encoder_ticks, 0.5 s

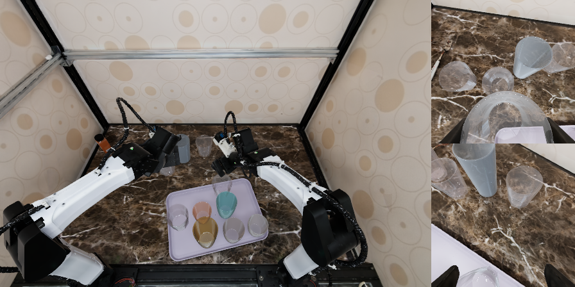R joints 24 94 70 -26 -14 -13, 388 -92 157, 48 48 -73, 67 -74 -4, 93. L joints -36 92 83 -49 -29 -39, 367 134 214, 66 12 -74, 18 -98 0, 83. Camera -61 -58 798, 64 -1 -77, -1 -100 1
2324,3115,2847,1756,1892,1904,93,1642,3097,2993,1487,1714,1607,83

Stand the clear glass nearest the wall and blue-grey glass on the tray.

2348,3321,3072,1770,1963,1958,93,1491,3051,2859,1476,1605,1374,79
